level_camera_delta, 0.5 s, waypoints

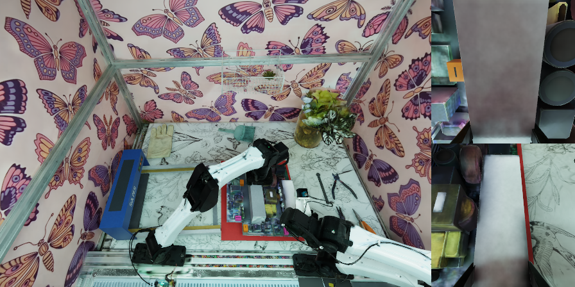R 272 782 294, 2 73 69, 100 1 -3, 48. L 144 788 420, -2 100 5, 100 2 -4, 49. Camera 885, -3 77 63, 100 4 0

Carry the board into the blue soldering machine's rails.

R496478510508497499455 L494468509509498498456
